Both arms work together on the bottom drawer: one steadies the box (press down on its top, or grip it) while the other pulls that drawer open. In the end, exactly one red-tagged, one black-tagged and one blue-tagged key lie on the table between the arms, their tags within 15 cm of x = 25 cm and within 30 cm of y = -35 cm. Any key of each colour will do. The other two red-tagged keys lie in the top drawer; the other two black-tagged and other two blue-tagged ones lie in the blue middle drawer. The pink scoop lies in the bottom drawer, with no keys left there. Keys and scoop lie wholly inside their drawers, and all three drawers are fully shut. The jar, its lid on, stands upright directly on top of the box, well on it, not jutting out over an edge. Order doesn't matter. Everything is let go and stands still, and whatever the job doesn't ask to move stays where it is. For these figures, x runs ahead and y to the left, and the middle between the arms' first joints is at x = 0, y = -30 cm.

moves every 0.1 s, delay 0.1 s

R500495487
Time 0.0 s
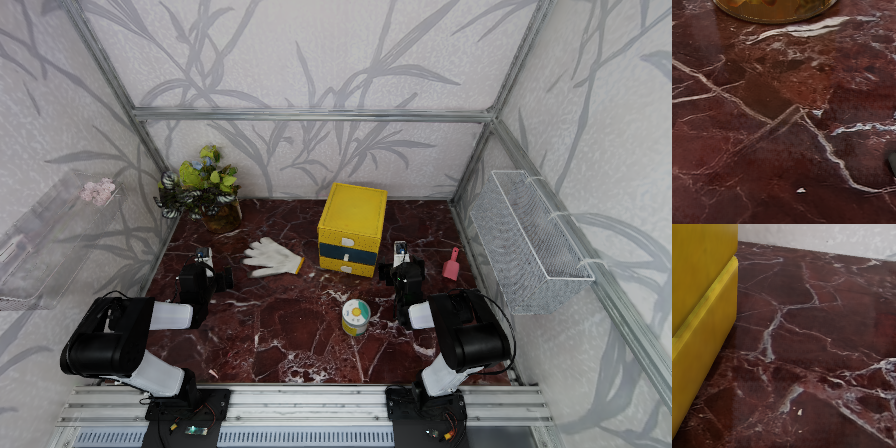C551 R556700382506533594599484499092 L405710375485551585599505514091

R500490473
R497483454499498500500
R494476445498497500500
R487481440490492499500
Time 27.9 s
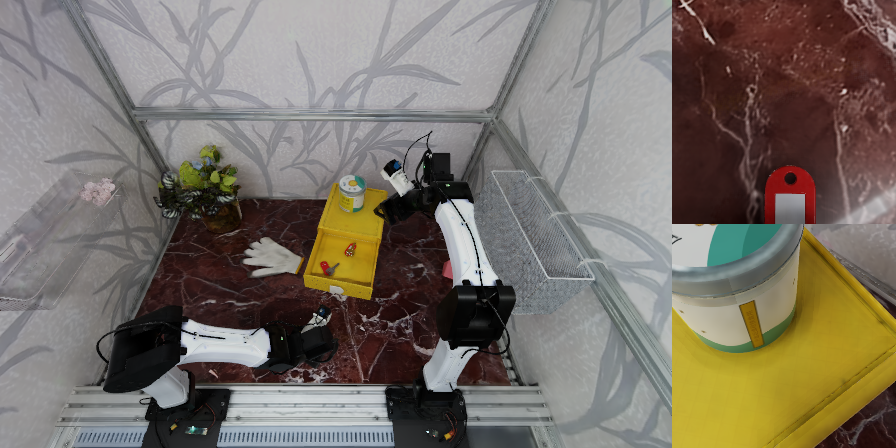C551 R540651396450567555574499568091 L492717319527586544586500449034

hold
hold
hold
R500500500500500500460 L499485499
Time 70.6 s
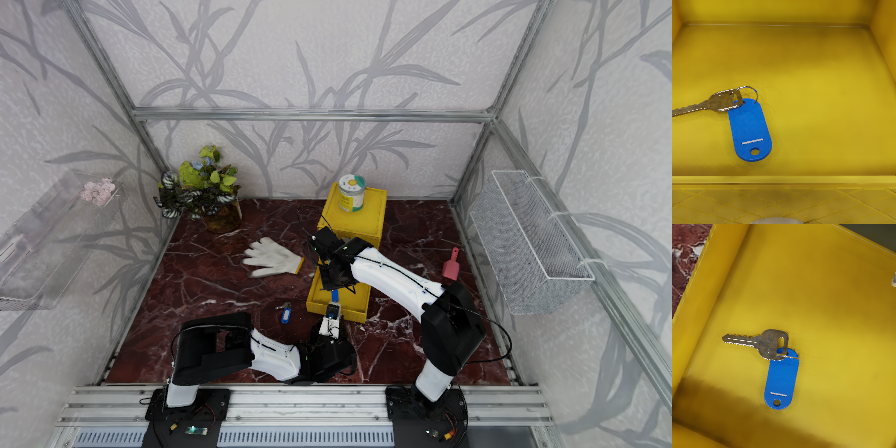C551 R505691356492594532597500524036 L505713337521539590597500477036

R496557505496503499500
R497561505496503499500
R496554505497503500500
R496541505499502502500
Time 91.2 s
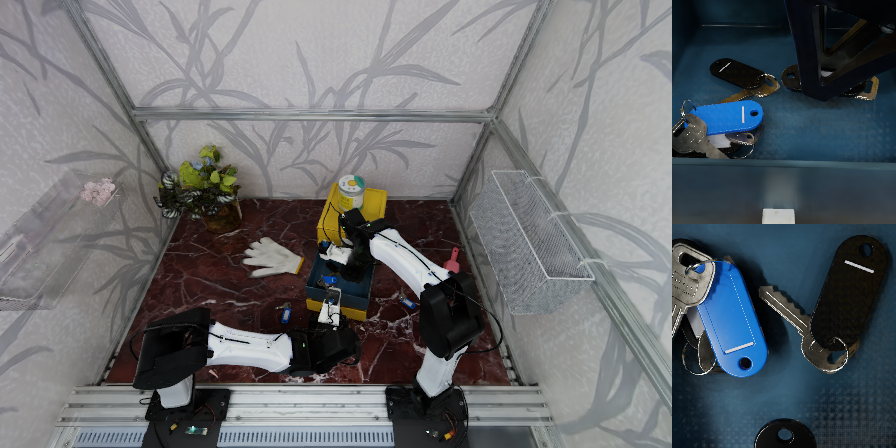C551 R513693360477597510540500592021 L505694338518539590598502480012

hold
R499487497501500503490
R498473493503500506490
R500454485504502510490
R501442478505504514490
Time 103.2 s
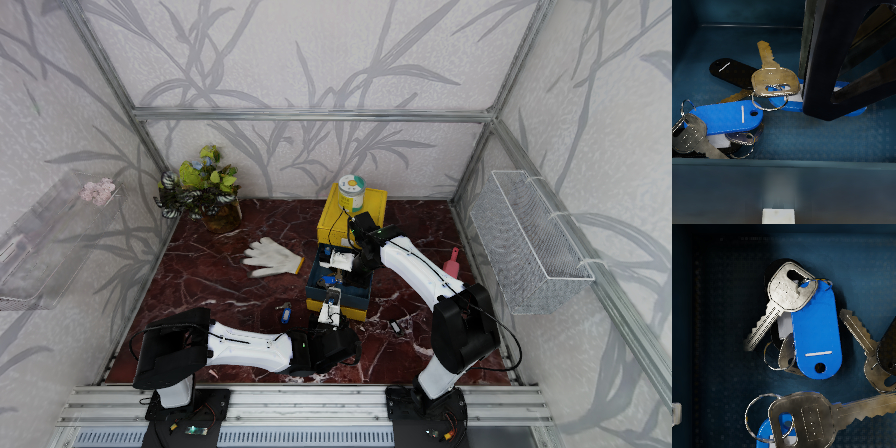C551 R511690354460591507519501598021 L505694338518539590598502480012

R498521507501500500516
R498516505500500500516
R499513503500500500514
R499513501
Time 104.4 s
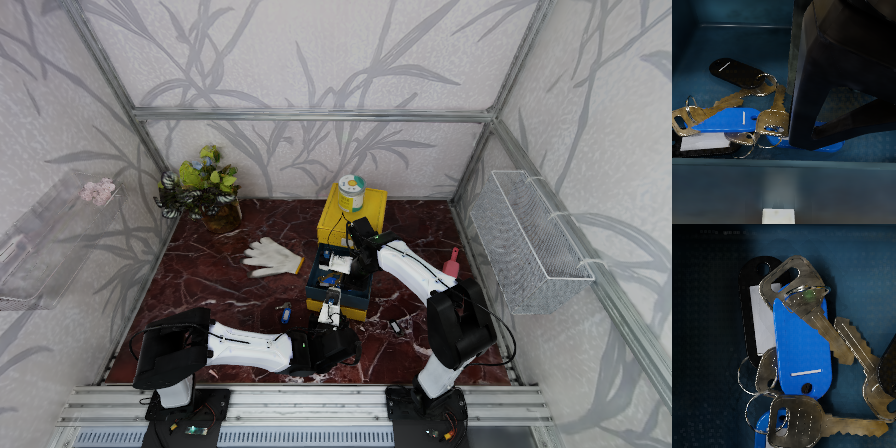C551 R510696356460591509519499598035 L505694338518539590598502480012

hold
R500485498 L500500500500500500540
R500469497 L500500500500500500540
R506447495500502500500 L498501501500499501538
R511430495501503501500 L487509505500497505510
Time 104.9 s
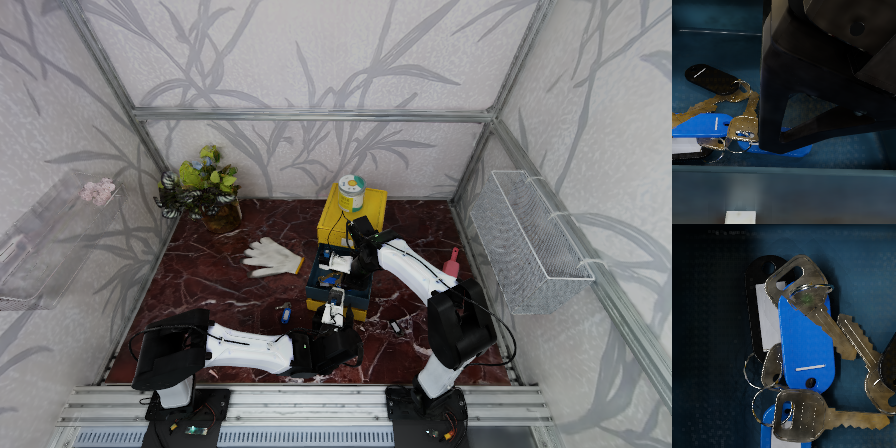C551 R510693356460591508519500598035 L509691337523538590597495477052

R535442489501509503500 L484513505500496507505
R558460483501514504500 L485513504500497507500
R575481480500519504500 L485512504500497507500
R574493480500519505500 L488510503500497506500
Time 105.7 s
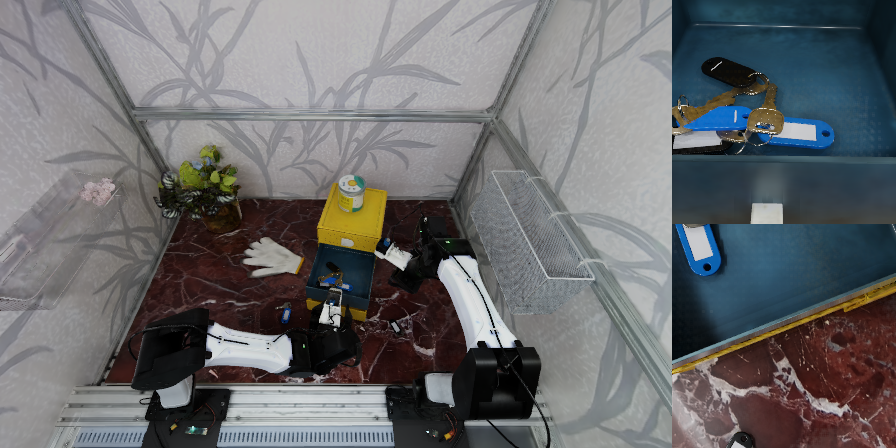C551 R547681351462588529558498581035 L506693338519540590598501479059

R544507517521531507540 L509500541503500499500
R541507523522533507540 L516501546503502499500
R540506527524535506523 L523497548504504497500
R541505529525537505500 L527493548505505496500
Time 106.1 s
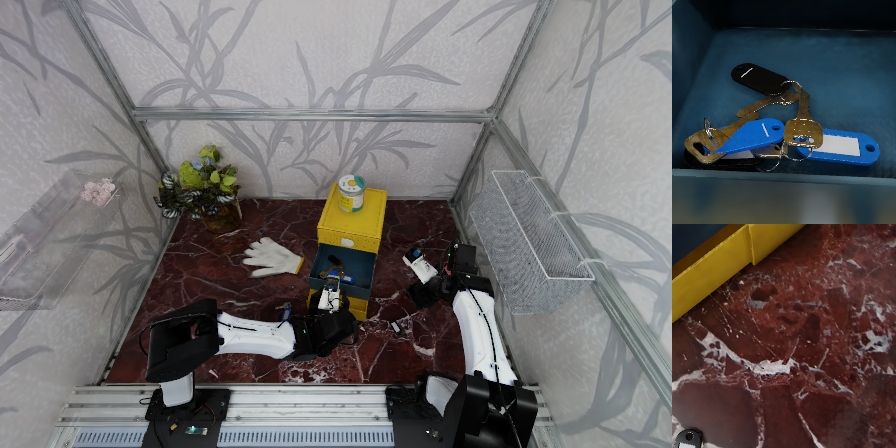C551 R562689351472581552582493556075 L504695350513538592599504484059

R543502531526539504500 L529491548505506495500
R547500532527540503500 L528491548505506496500
R550498532527542503500 L527491543504506496500
R553495532528543502500 L526492538504507496500
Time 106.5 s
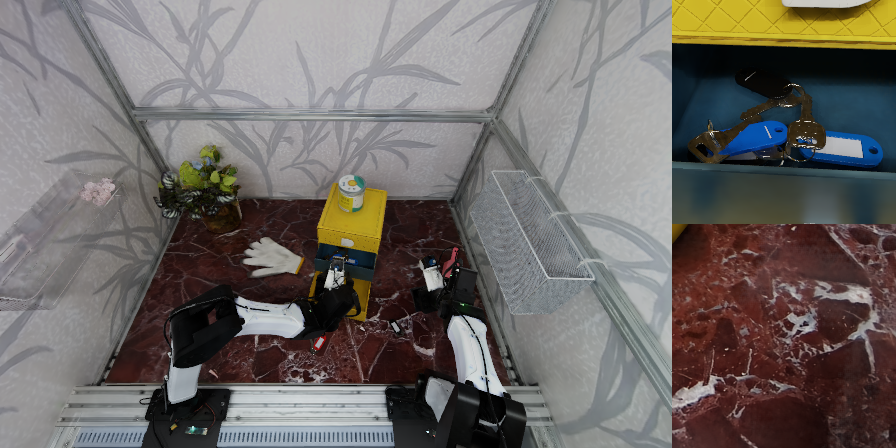C551 R572699354491571570597492522076 L507695366513535593599504485059

R555493532529543502500 L524492530503507496500
R556492531530544501500 L523494526503506496500
R551487528529540500500 L521494521502506496500
R547480526529536499500 L520495518502506496500
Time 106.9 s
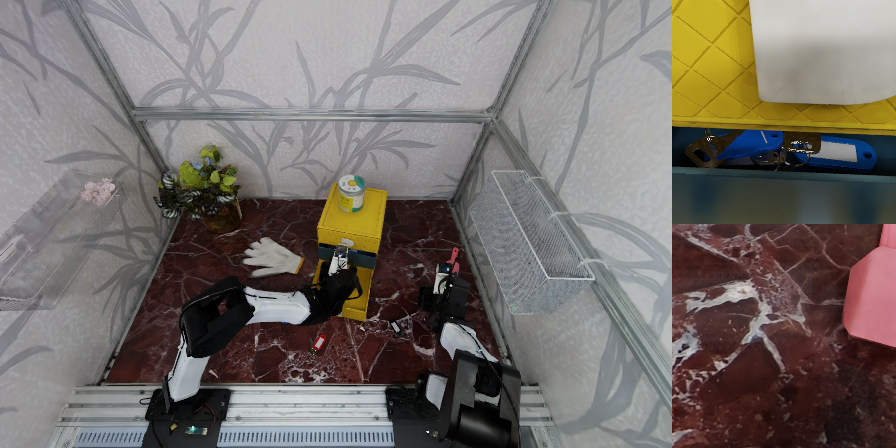C551 R585710359519562576598494481076 L510695376514533593599504484059

R534470523526525498500 L517496512501505497500
R523467518521516497500 L516496507501505497500
R514467513517509497500 L515496504501505497500
R508475510512505497500 L513498503501504497500
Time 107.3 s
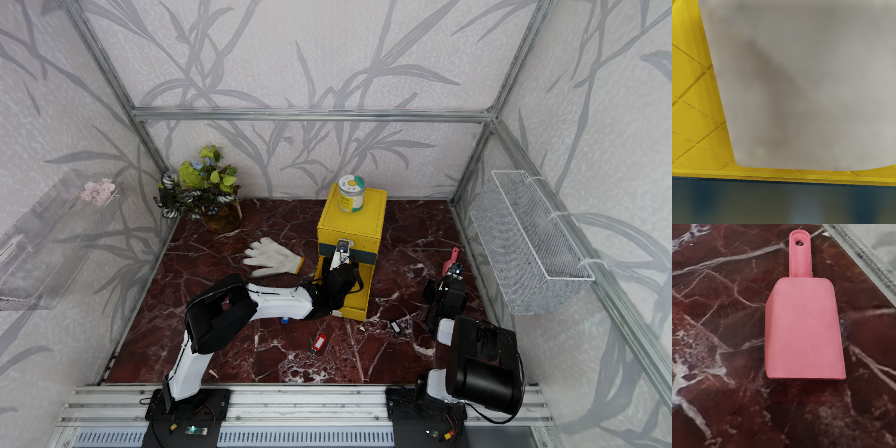C551 R593709363537551578591498458076 L511694379515533593598503483059

R506480507509504497500 L513498503501504497500
R505483506507503497500 L513498503501504497500
R504487505506502498500 L511497502501504497500
R503490503504501499500 L509497502501503497500
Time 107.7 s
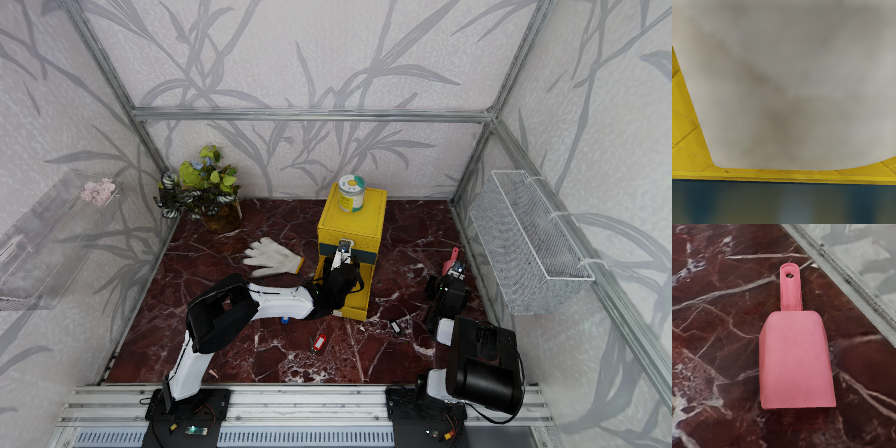C551 R595705364540545579589499455076 L513695379518533593598503480059

R501493503 L505496502501501497500
R500496501 L503496502
R500498501 L501496501
L501496501
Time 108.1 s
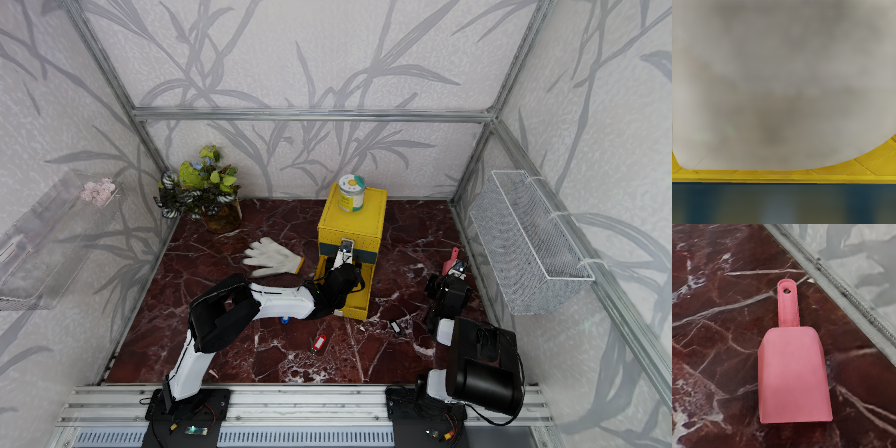C551 R595704365541543580589500455076 L514695379519533593598502479059

L501496501
L501496501
L501496501
L500497501
L500498500
L500498500
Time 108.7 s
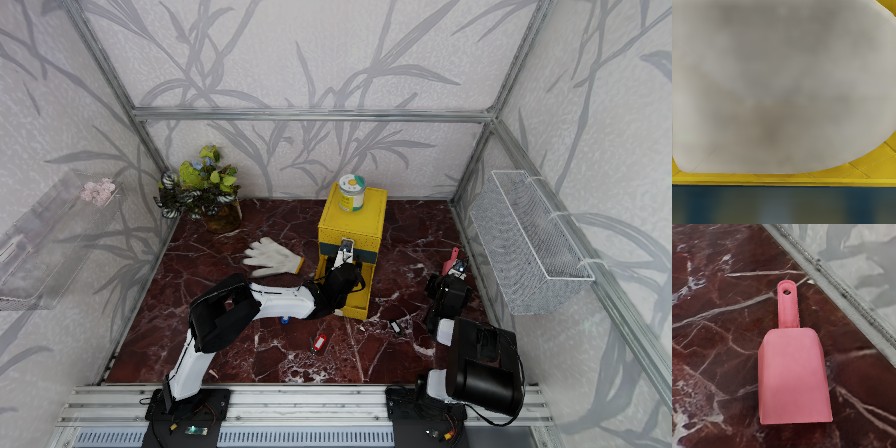C551 R595704365541543580589500455076 L515694379519532593598501479059

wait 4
R507505512497499501500 L497495485
R513510524494499502500 L494492470
R520517536491498504500 L488488449
R523524537488497505500 L483485431
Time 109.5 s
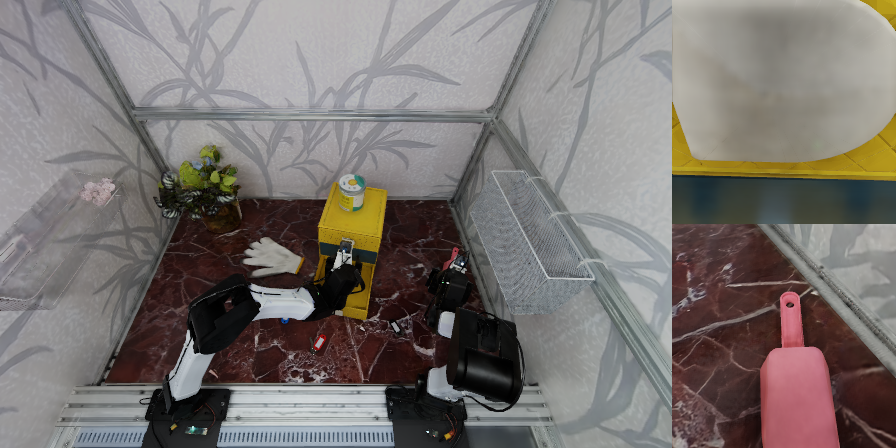C551 R597703371540544580589500455076 L514693376520531593598499480059

R520526530488497505500 L480486423
R515526523488496505500 L475493423499498504500
R507523510490497504500 L469504425498497506500
R502519500492498503500 L466511427498496508500
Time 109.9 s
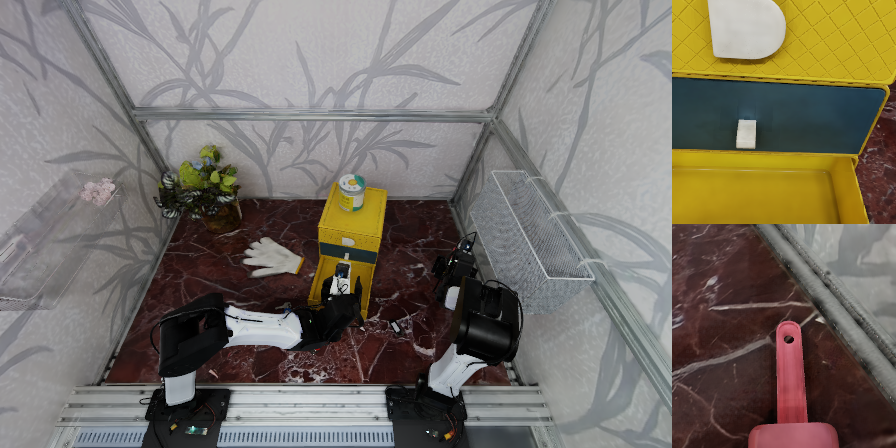C551 R604707383538551577590501456076 L514685353525528593597494476059

R499516494493498502500 L466524434496495509515
R499514494494499501500 L466534441494495510515
R502518499495499501500 L468554467490495512509
R505523504496499501500 L469569489488495514500
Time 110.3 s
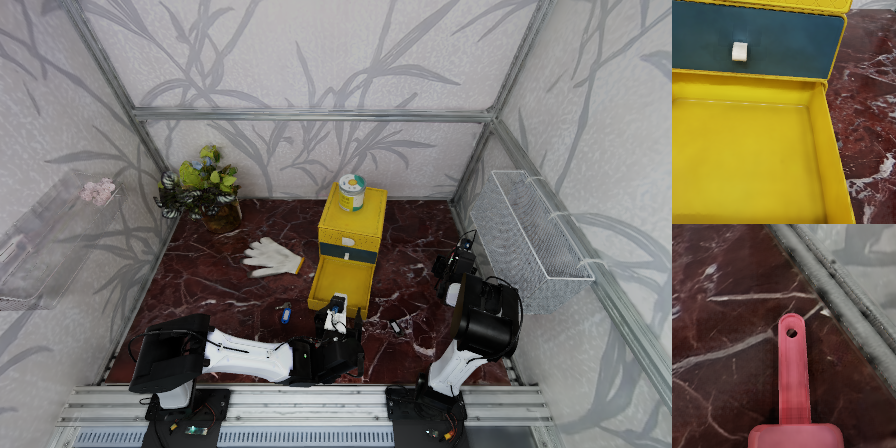C551 R604709383536555576590500457076 L511690329527533590596491475073

R506524508497499501500 L473570503488496515500
R507519509 L476568505488498515500
R507510510 L479547500491500513500
R507505511503500498500 L482530496494501511500
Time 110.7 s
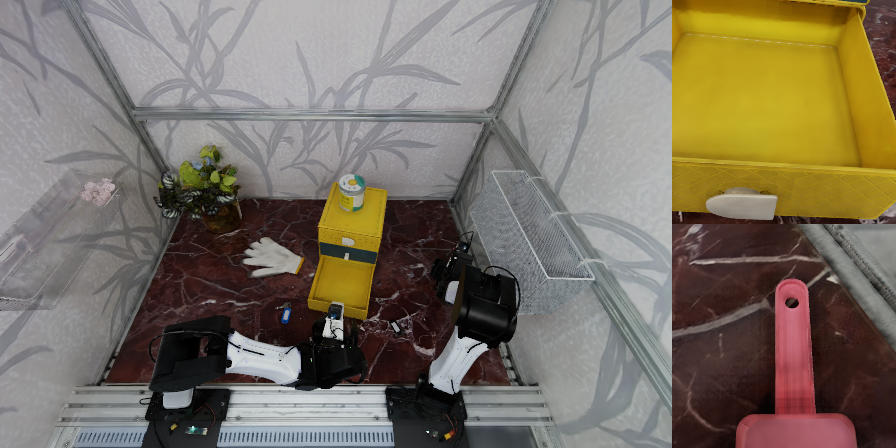C551 R605717385534559573590500457076 L509704332521543588598493480074

R506502508502500498500 L482521494497501510500
R505501505 L482519495498501511500
R503500503 L481519495498501511500
R503501502 L481519495498501512500
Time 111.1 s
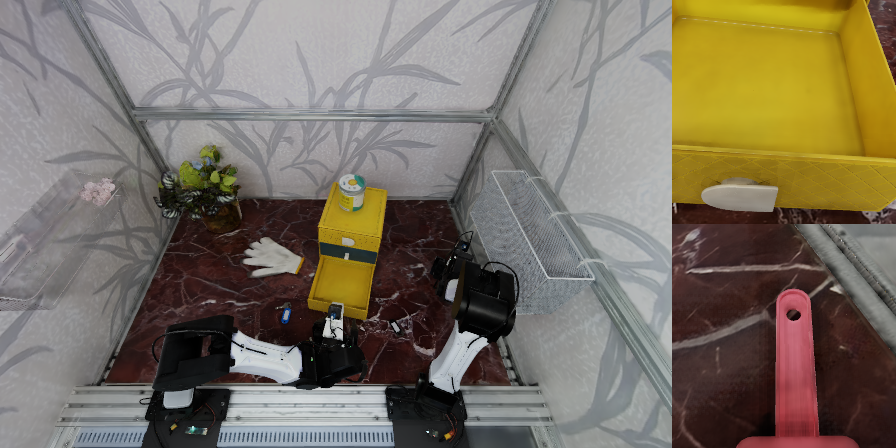C551 R606718386535558574590500457076 L509705332522544587598492480074

R502501501501500499460 L483516496498501511500
R502501501501499499460 L489510497499501508500
R502501501501499500460 L493506498499500505500
R502501500500500500460 L497503499
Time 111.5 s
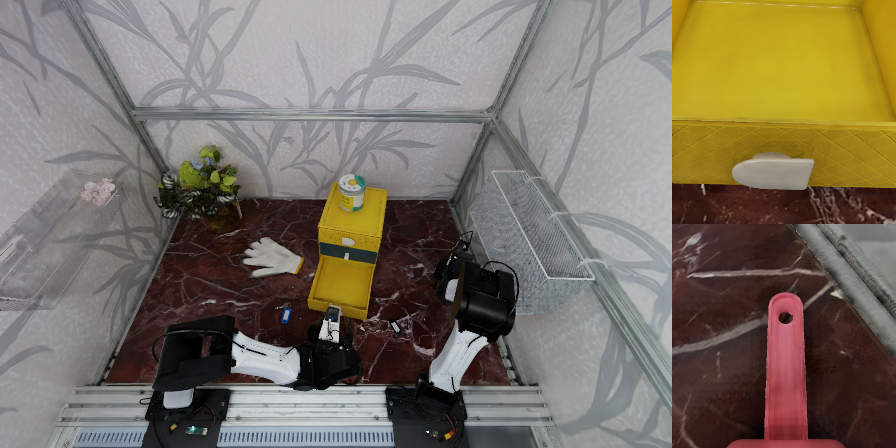C551 R606718387535557574591500458049 L505709331519547586598499479074

R501501499500500500460
R500502499500500500460
R494495495
R489489490 L502499500
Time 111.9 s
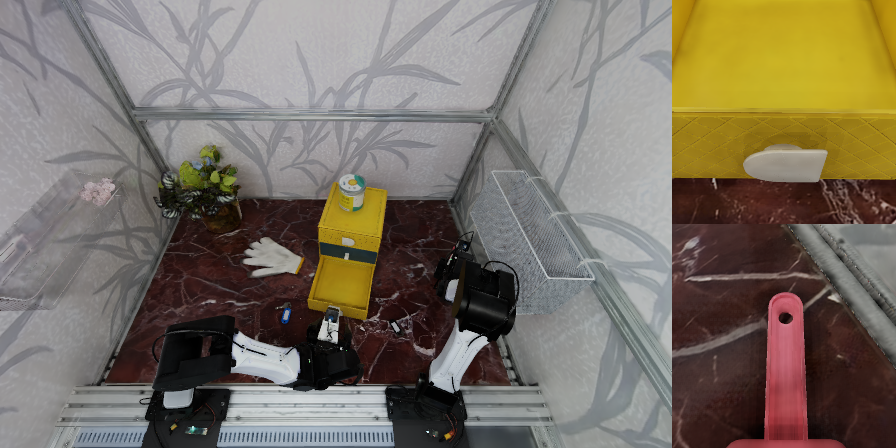C551 R607718387535557575591500458049 L504710331518548586598502479074

R484484487 L502499500
R482481484 L502498500
R486486488 L502498501
R491496490 L502498501
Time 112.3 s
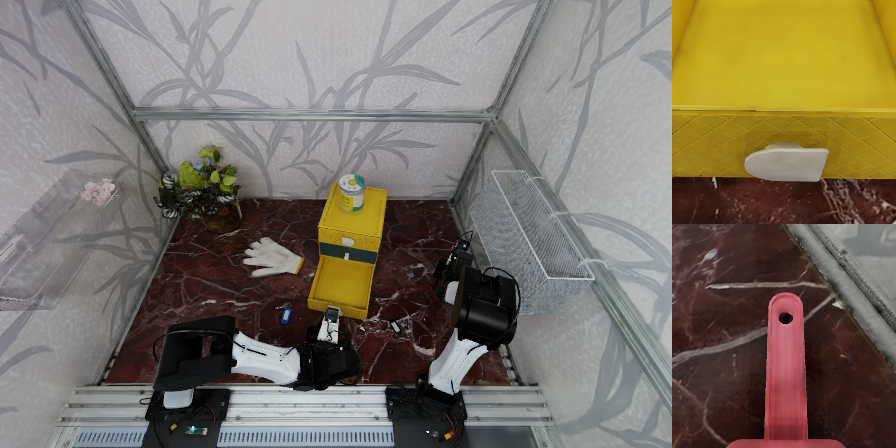C551 R604712385535555576591500459049 L504710331517548586598501479074

R495503490497502502490 L502498500
R495505490497502502490 L502498500
R495504491497502502490 L502498500
R495503492498502502490
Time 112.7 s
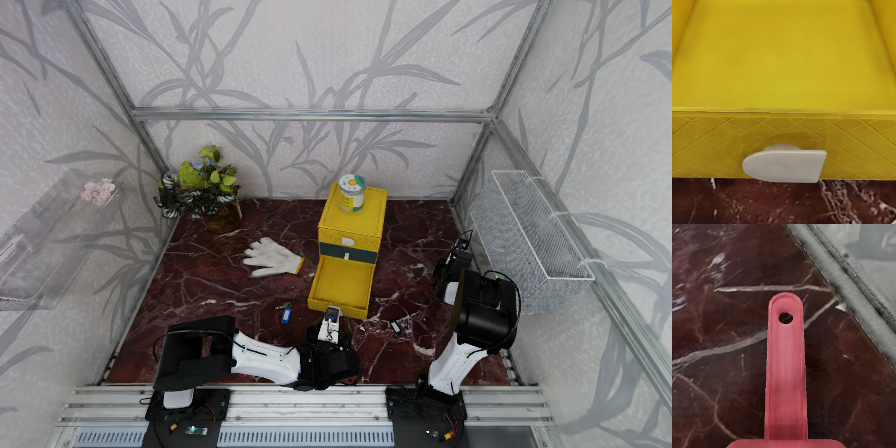C551 R603712384535556576591500459049 L504710331518548586598501479074

R496501494
R498498497
R499498499
hold
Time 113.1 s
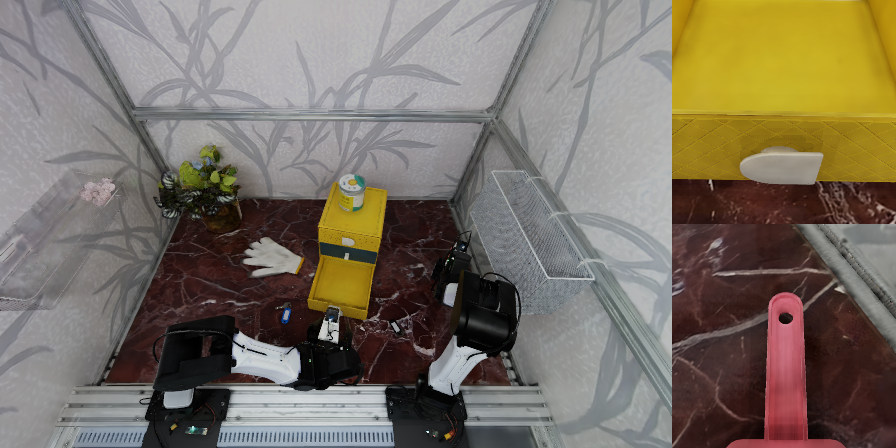C551 R602712383535557575590500457049 L504710331518548586598501479074

hold
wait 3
R489497492498494499490
R478494483497489498490
R462488473495478497490
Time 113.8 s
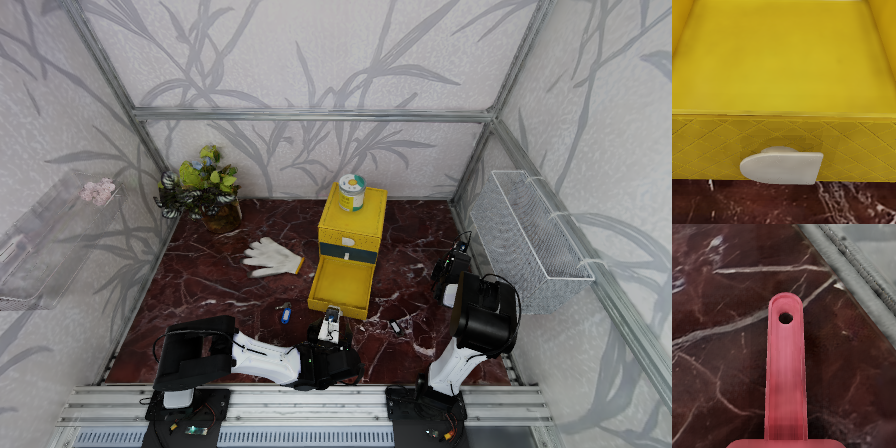C551 R601712381534557574591500458049 L504710331518548586598501479074

R452483469494470497490
R448483470491463497490
R447486471489459497490
R448492471486457497490
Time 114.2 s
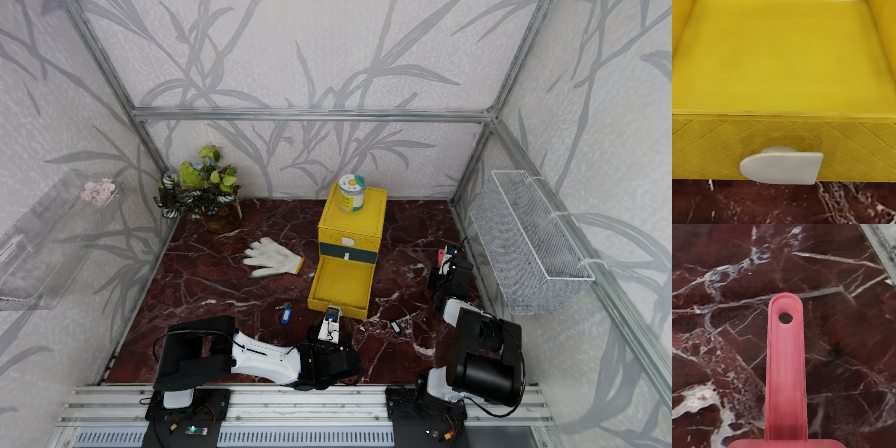C551 R587702372514558580599494487049 L504710331518548586598501479074

R448495469484455497490
R451490471485455497490
R453483472487455497490
R452481470488455498490
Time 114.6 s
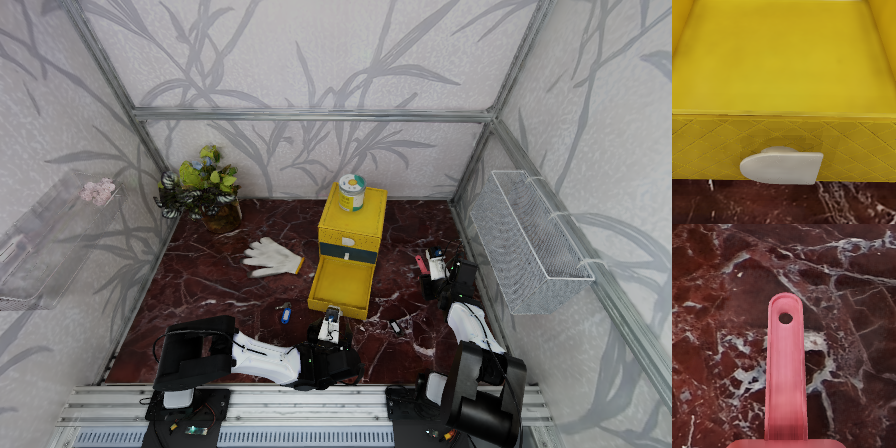C551 R575699365489567573597491523049 L504710331518548586598501479074

R451482467488455499490
R444482466487455500490
R439481467487454500490
R430484472488458501490
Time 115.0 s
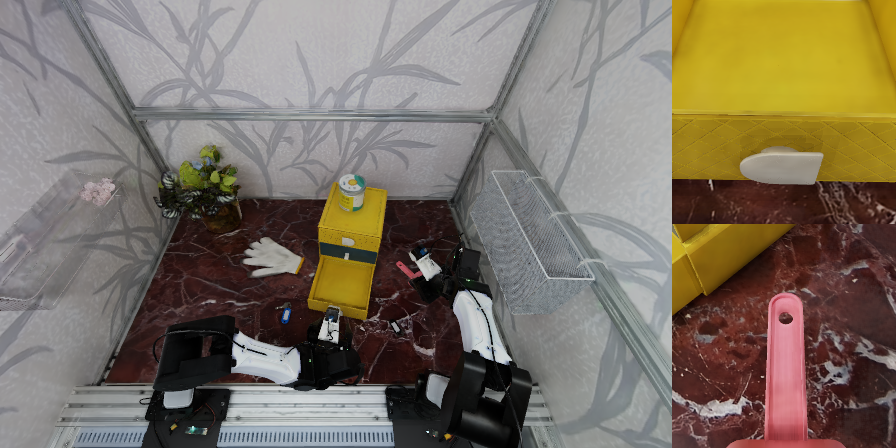C551 R563691358467575557579490560049 L504710331518548586598501479074

R427488477488464502490
R426493487490475503490
R429495499492485503490
R434498511494495503490
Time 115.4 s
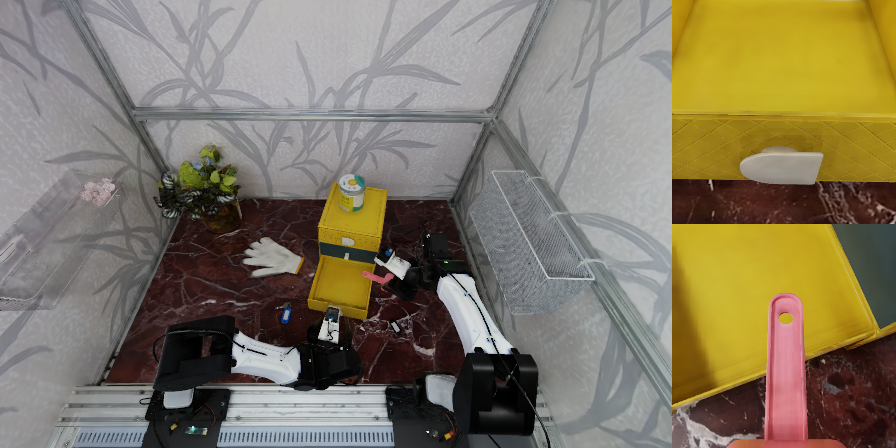C551 R539687353450579535551495586049 L504710331518548586598501479074

R437498521496502503490
R444497527498505503490
R450495529500506503490
R466498527501506503490
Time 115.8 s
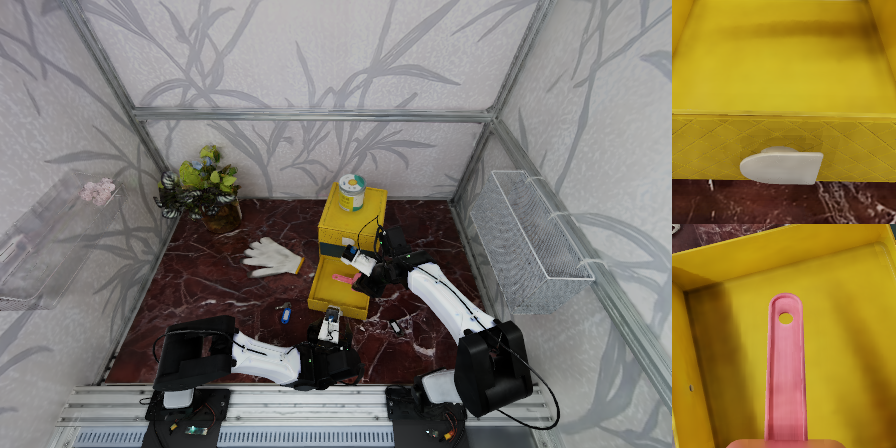C551 R516689356448581527545500589049 L504710331518548586598501479074

R477503523501506502490
R489503517501504502490
R493500514501503502490
R495497510
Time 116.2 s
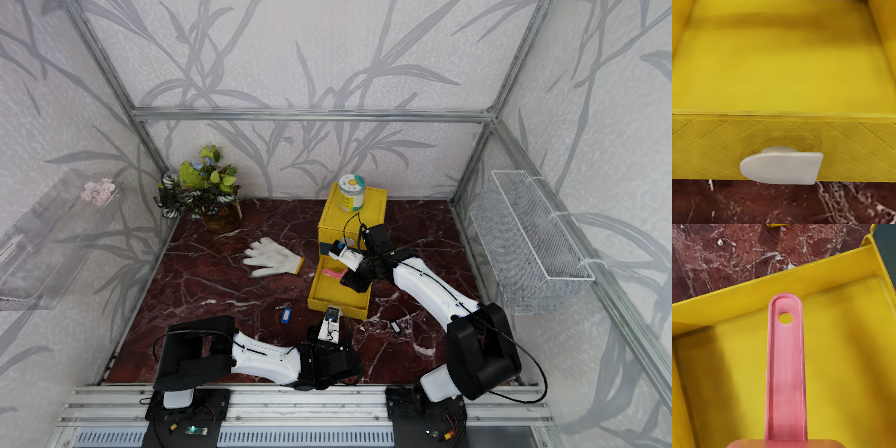C551 R511690360449581530549499587049 L504710331518548586598501479074

R495497508
R496509508
R495519508
R496532507
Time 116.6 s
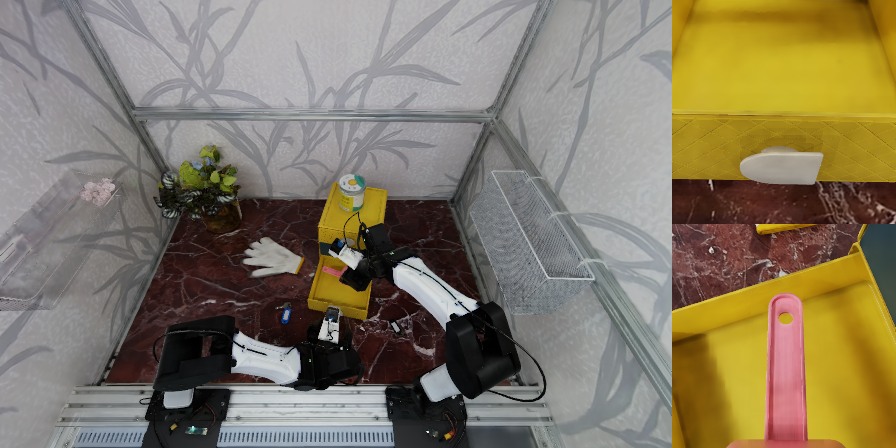C551 R511691361448580531550498587049 L504710331518548586598501479074

R498541504
R498540503
R497533505
R496524506
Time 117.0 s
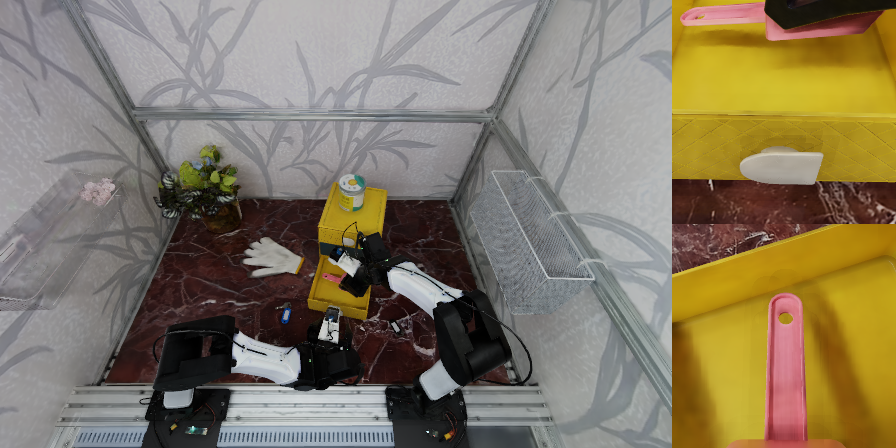C551 R511702361449581530550500587049 L504710331518548586598501479074

R496521506
R497518504
R498517502
R499512500499499501518
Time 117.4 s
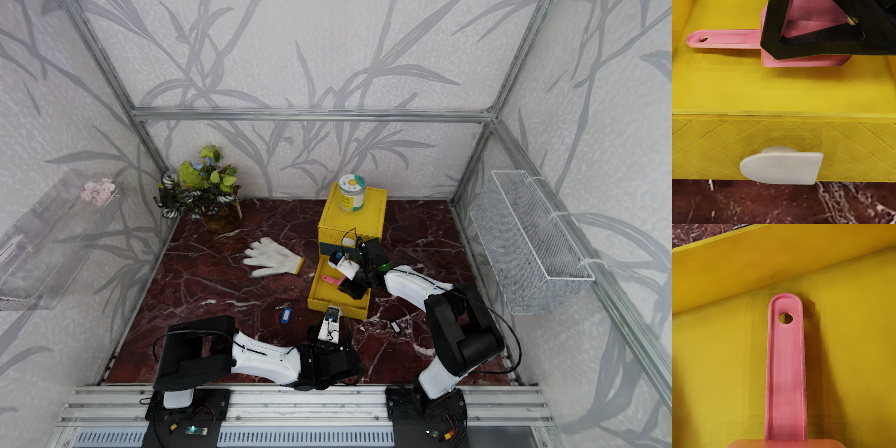C551 R510708363448580531550498587049 L504710331518548586598501479074

R499509499499499501518
R499507499499499501517
R500508498
R501509496
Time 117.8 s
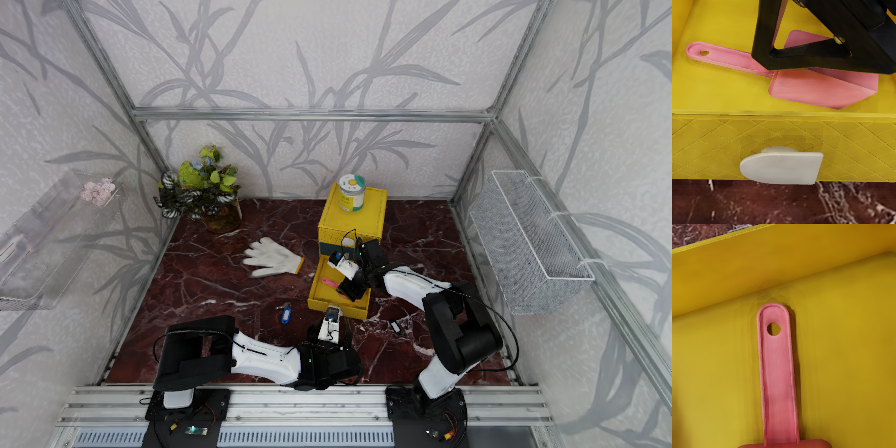C551 R510708364448579533550497587066 L504710331518548586598501479074

R501509496497499500500
R500508495497499500500
R499505497
R499502498
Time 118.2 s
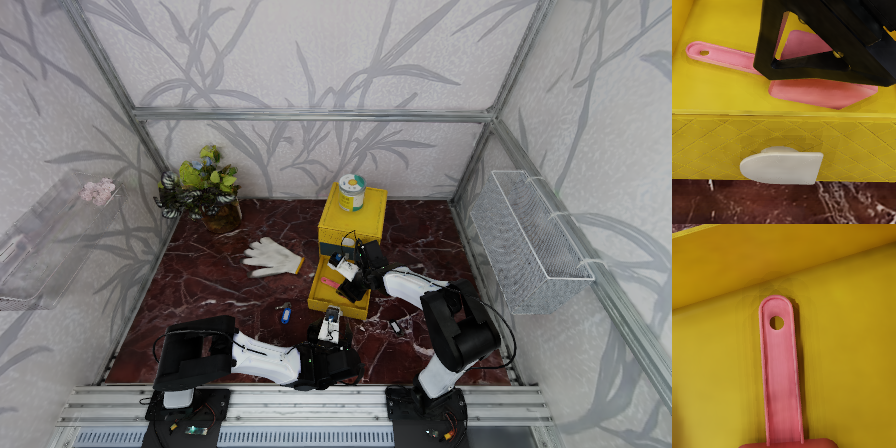C551 R510710363448580531550498587066 L504710331518548586598501479074

hold
hold
hold
hold
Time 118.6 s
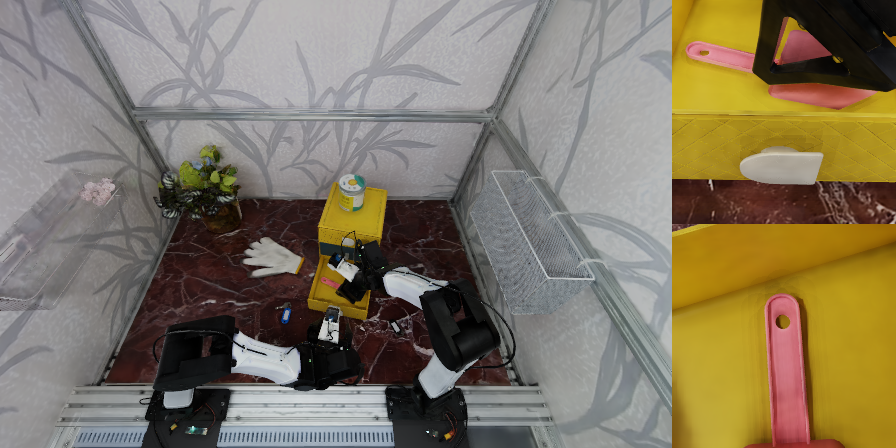C551 R510711362447579530549499587066 L504710331518548586598501479074

R500486495497499496500
R499473490495498491500
R504452484493497486500
R509436480493495482500
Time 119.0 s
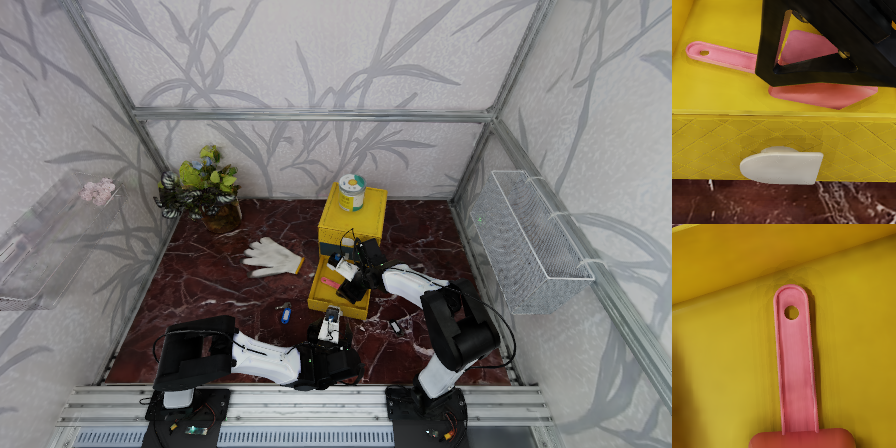C551 R509708361450583526549502587066 L504710331518548586598501479074

R535444475494497484500
R559462471494498485500
R577483468493499488500 L502500514501500500500
R582489472494499490500 L505500528502500500500
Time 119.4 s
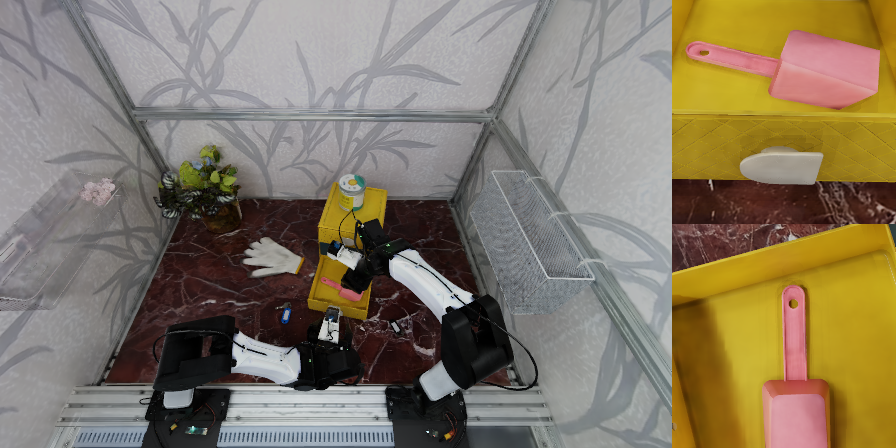C551 R520690358459588524547498588066 L505710331518547586598500479074

R575490473495497493500 L508500541503501500500
R566490471496494496500 L512500547503502500500
R550491473497493498500 L517498547503504499500
R537491476497492499500 L521496547503505498500
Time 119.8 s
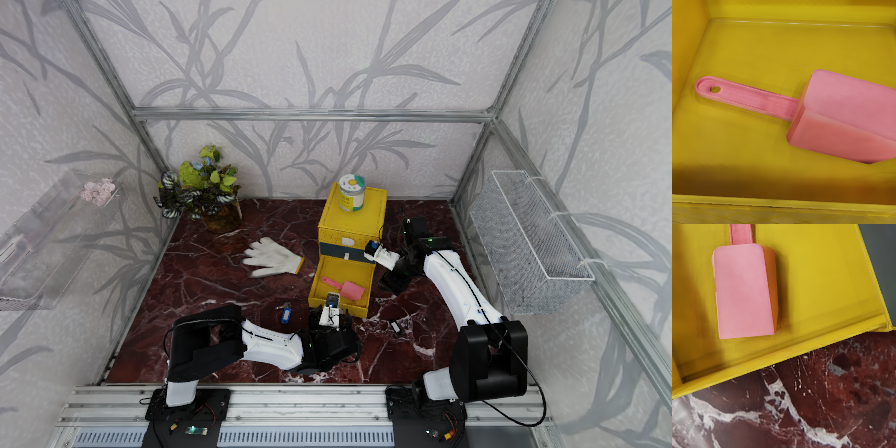C551 R542688355465591523551498586066 L504710343514545588599502483074

R517493480498492500500 L521496547503505498500
R505493484499493500500 L521496547503506498500
R499492489500494500500 L521496547503506499500
R498492491500496500500 L520495547503506499500
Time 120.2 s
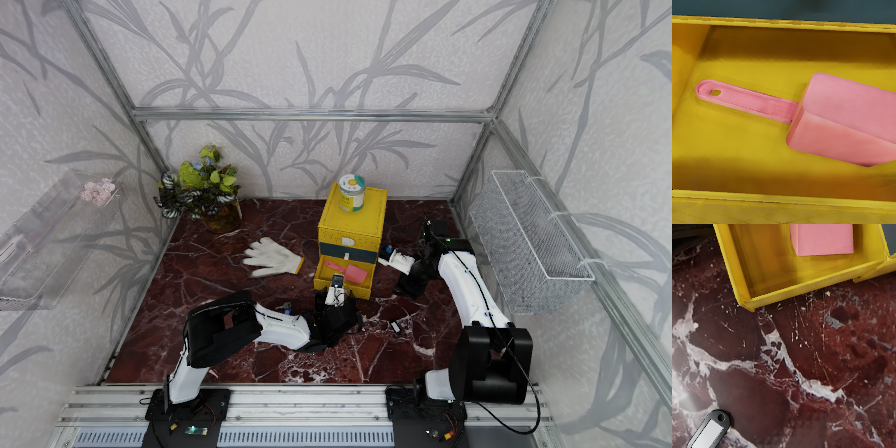C551 R549688352464591520547499588066 L508711359514542590599502484074

R499492492 L519497542502506499500
R499492493 L517498535502506498500
R499492494 L516501528501506498500
R500493497 L514504524501506499500
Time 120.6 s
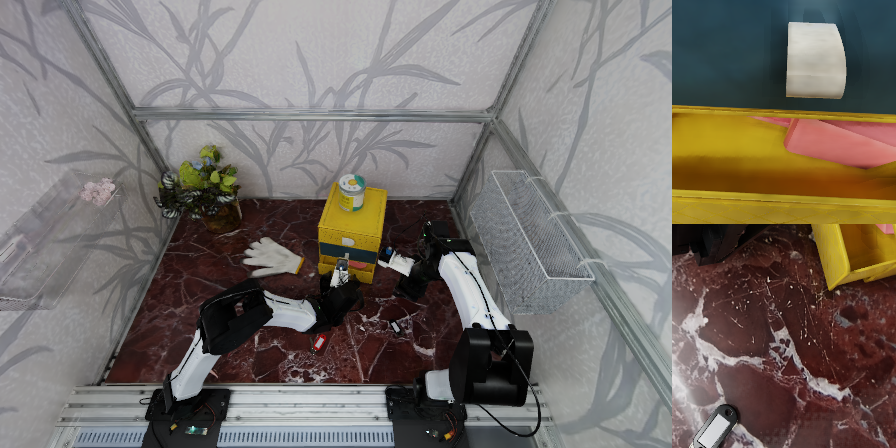C551 R549687350464591518544500590066 L511711373515540591599502483074

R500495500 L513504520500505499500
R500498501 L511504517500505499500
L509502510500504499500
L507500506500504499500
